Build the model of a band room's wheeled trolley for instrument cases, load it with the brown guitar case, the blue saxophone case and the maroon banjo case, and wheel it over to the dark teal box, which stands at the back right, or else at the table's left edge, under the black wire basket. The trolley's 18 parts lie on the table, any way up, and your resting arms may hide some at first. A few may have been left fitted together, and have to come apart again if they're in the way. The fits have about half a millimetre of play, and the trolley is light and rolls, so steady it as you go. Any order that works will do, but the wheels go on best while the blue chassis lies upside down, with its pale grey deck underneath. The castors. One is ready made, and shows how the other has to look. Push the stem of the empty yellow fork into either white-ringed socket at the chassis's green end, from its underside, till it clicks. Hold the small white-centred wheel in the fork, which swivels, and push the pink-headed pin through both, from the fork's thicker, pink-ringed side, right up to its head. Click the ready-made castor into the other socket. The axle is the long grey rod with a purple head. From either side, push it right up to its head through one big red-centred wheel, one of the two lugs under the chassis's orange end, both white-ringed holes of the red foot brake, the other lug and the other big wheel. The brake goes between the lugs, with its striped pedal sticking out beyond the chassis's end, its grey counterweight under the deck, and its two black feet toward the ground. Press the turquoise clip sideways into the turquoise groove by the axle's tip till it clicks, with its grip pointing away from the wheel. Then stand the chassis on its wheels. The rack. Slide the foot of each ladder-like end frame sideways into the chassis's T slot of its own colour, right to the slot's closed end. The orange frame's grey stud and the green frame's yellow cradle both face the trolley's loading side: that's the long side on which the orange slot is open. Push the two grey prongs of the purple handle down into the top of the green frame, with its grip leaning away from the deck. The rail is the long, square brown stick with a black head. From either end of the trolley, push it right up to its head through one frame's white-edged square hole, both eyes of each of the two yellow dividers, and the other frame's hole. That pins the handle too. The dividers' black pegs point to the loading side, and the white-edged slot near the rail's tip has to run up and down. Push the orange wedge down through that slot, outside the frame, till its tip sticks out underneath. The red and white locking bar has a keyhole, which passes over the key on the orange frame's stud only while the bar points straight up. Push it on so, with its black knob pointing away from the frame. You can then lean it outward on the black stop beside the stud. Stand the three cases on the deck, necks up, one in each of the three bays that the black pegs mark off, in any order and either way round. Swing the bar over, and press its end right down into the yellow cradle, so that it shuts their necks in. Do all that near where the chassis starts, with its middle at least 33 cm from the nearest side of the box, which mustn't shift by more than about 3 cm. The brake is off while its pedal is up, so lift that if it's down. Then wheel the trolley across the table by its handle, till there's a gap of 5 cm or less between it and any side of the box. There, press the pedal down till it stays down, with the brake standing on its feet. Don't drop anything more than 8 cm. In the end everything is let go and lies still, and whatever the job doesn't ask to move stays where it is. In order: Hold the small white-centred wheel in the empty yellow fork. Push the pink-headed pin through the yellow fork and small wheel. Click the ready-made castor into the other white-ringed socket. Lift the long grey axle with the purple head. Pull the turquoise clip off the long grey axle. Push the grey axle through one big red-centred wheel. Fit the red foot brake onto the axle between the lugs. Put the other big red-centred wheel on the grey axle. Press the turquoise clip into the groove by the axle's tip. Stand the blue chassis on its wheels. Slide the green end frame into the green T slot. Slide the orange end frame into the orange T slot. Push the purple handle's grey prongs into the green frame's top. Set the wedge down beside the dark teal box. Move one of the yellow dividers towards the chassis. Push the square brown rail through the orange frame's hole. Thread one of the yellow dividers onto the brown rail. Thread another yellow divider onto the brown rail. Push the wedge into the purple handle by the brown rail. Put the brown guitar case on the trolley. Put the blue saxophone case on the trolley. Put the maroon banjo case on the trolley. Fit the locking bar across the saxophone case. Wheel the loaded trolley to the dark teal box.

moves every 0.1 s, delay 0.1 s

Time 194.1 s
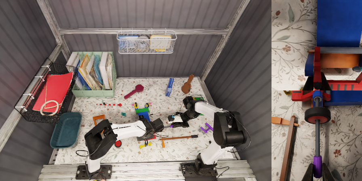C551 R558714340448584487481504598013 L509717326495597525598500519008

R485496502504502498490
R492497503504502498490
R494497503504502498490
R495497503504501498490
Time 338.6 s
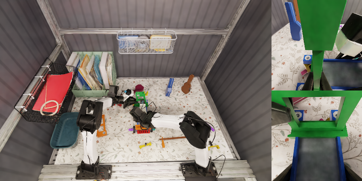C551 R507712364497571570600499505088 L501697379597524505505500400010

L493502503
R499500502 L492502503500498500523
R499500502 L492502503500498500523
R499500502 L492501504500498500518
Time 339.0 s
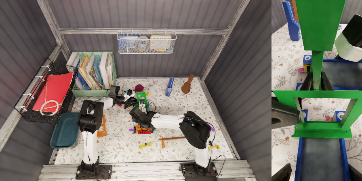C551 R507712364496571570600500506089 L501698379597525505505498400031

R502501502 L492499506
R504503501 L491499507
R504503500 L491499507502498500500
R508497495499502498500 L492499506
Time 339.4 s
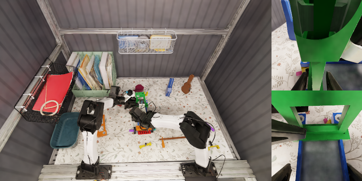C551 R506711364495571570600501506089 L501698379597525505505497400031

R512491489498502496500 L493499505
R510477485499502498500 L494499504
R507462482501501500500 L496499503
R505461488502501502500 L493496497500501500500
R506469494503502501500 L488494491498503500500
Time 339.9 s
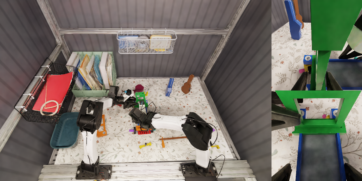C551 R506706360495572569600501507089 L499698380597525506507498400031

R509484498502503499500 L481487494496500502500
R511494498501503497500 L477479497497499502500
R510494498501502497500 L479479499496495504500
R509494499501502498500 L482485499493493506500
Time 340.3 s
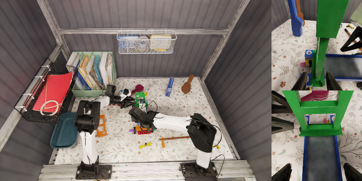C551 R506704360494572569600502506089 L493696380596528508509496400031

R507493499 L486499496489489510500
R506494499 L488509495485487512500
R504495500 L487516492482484513500
R503499500 L485520491480482514500
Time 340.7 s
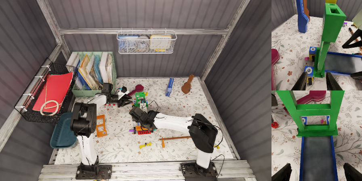C551 R508702359496571570600501505089 L488693380591538516521491403031

R502503499 L483521489479480514500
R501504499 L482520490480479513500
R501504499 L480520489481478513500
R501503500 L479520489482477513500
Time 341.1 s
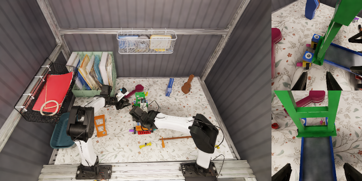C551 R508702359496571570600501505089 L483698377581553525540480411031

R501503500 L477520489483476513500
L476520488483475512500
L474519487484475512500
L473519486485474511500
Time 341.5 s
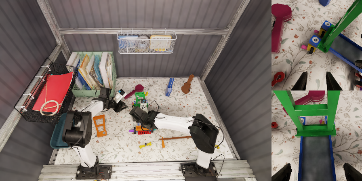C551 R508702359497571570600500505089 L476702373567566533561476425031

L471518485486474511500
L470518484487473511500
L469517484488472511500
L468517483489472511500
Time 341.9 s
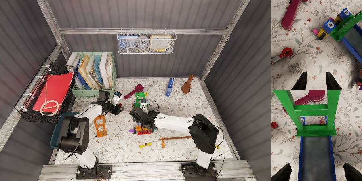C551 R508702359497571570600500505089 L468706369551577540580477444031

L467516482490471510500
L466515481491471510500
L466514480492472510500
L467512480494472509500
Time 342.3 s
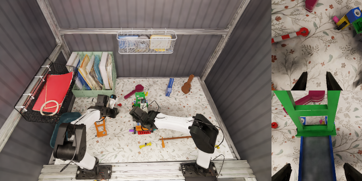C551 R508702359496571570600500505089 L459709364532584545593482468031

L468512480495473509500
L469511481496474508500
L470510482497476508500
L471509483497477508500
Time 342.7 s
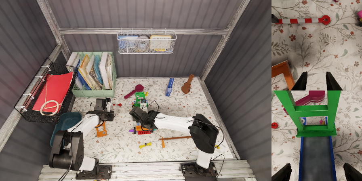C551 R508702359496571570600500505089 L451711359515587548599489490031

L478507487498482506500
L480506488498484505500
L482507487498485505500
L483507486498486505500
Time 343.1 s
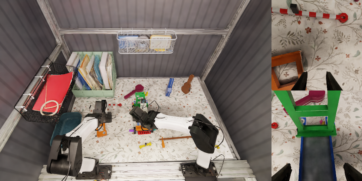C551 R508702359496571570600500505089 L446711356504587549600493503031

L485507487498488504500
L487506488499490504500
L489506489499491503500
L489506488499492503500
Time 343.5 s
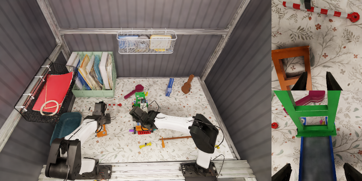C551 R508702359496571570600500505089 L442712354497587549599496512031

L490506489499492503500
L490506489499492503500
L492506492499493503500
L494505494499495502500
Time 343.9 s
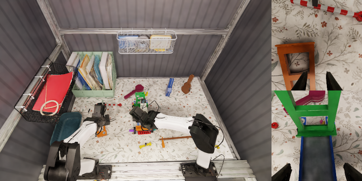C551 R508702359496571570600501505089 L440712351493587549598498518031

L496505495498496502500
L496505495498497501500
L497505495498497501500
L497505495498497501500
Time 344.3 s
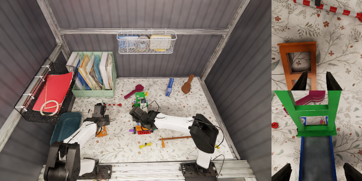C551 R508702359496571570600501505089 L440712351492587549598498519031

L497505495
L498504496
L498503497
hold
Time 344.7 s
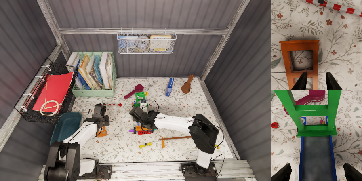C551 R508702359496571570600501505089 L439713350490587548598499521031

hold
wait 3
L501502509504501500500
L500504517507501500500
L499510518506501500500
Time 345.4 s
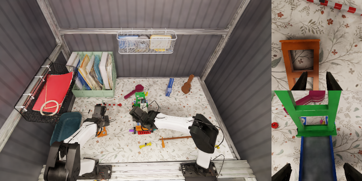C551 R508702359496571570600501505089 L439714351490587549598499521031

L499513517505501500500
L498511515504501500500
L499506513504501500500
L499504512503501500500
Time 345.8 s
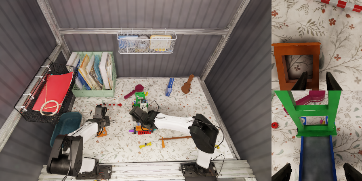C551 R508702359496571570600501505089 L438719353490587549598499522031

L499504510
L499507507
L499508506500502500500
L499508506
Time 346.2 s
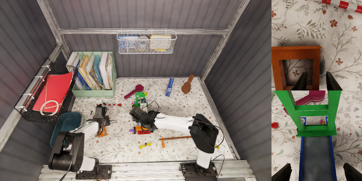C551 R508702359496571570600501505089 L438721354489586549597499523031

L499506506
L500503507
L501501506
L502501505
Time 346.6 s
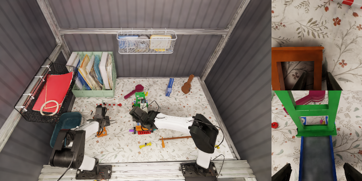C551 R508702359496571570600501505089 L437722354489587549597500523031

L502501504
L502501504
L501500503
L501500502
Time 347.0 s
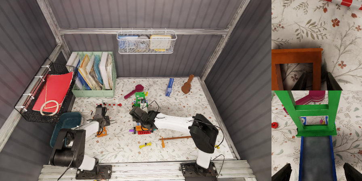C551 R508702359496571570600501505089 L438723355490586549598499522031

hold
hold
hold
hold
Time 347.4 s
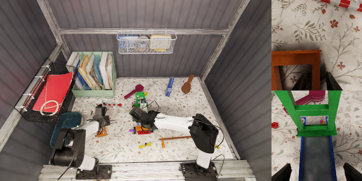C551 R508702359496571570600501505089 L438722355491586550598499521031

hold
L500500500499499500469
L500500500499499500469
L500500500499499500488
L500500500499499500490
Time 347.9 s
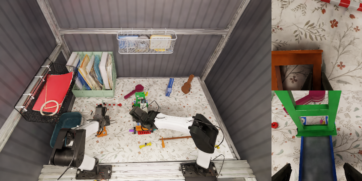C551 R508702359496571570600501505089 L438723355491586550598499521012

L500500500499499500489
L500500500499500500489
hold
hold
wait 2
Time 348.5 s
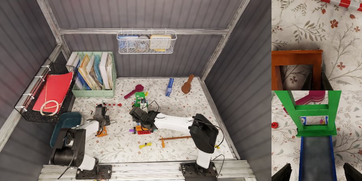C551 R508702359496571570600501505089 L438723356491586549598499521012

hold
R500501494495495498500 L500494495498501501490
R500502489490489496500 L500487491495502502490
R501497485486484495460 L502478490495507504490
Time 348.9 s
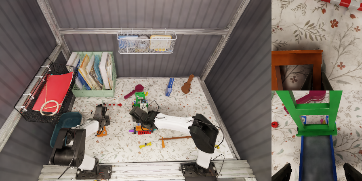C551 R508703358495574567600499508089 L438722355491588547598500521012

R502488483484480497460 L503471492498511507490
R502476483485478499462 L507469494500517510490
R499464483486477502482 L509472494501521512490
R496461483487475504491 L509478492500524514490
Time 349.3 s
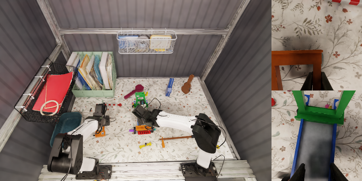C551 R510704353489585552597497525033 L440716351491589544599506508012

R496465482488474503500 L508481490499525515490
R498474483489472501500 L508482490500525516490
R497479483489471500500 L508481490500526516490
R496481485490470501500 L507481491501526515490
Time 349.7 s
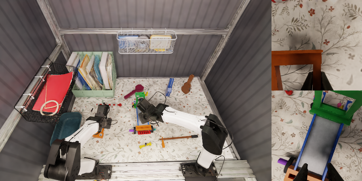C551 R510699350479590537588502547032 L444713346491590542597518483012

R496481485491470502500 L506482491501526515490
R496481485492470504500 L505482491501525515490
R496482484492469504500 L506483491501525516490
R495480485492469506500 L507484491500525516490
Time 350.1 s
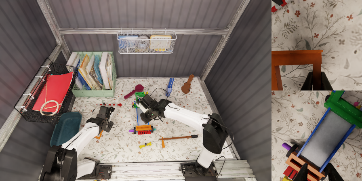C551 R511697347472593524576506565032 L446711343490590542588527462012

R494479485493469508500 L509484492501525515490
R494480484493469509500 L512485494501525515490
R495482482493469510500 L515484495502524514490
R495480482493470512500 L517485496502524514490
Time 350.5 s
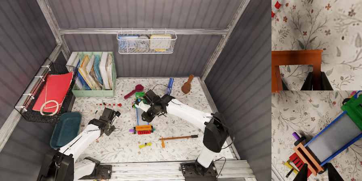C551 R510693345462592507553516583032 L451709337488591541569537437012

R495478483494470513500 L518485496502524514490
R494475483495471515500 L517485495502524514490
R494473484495471517500 L517486495503524514490
R494474482496472519500 L515486494503524515490
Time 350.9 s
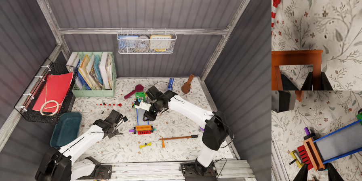C551 R510688342452587492529524593032 L457707334488590542545543422012

R494475481496473521500 L515487494503524515490
R495479475495474523500 L515486494503524514490
R495482471495475524500 L515486494503523514490
R498488465493477525500 L514486494503523514490
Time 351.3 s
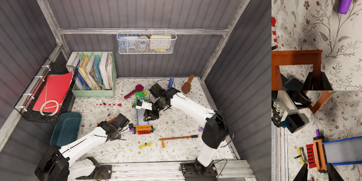C551 R510685339441578478503529596032 L463705330487588545517546413012

R501491461492478526500 L514486493503523515490
R505491462493482525500 L513486493504524515490
R507488466494487524500 L512487492504524515490
R503482476497491519500 L512486492504524515490
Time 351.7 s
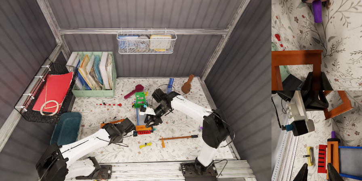C551 R512690329435565461483538591032 L468703326487587548488547413012

R499478486499494515500 L512486492505523515490
R495476493501496512500 L512485492505523515490
R497478494501498509500 L511485492506523515490
R498480495500498508500 L511485492506523514490
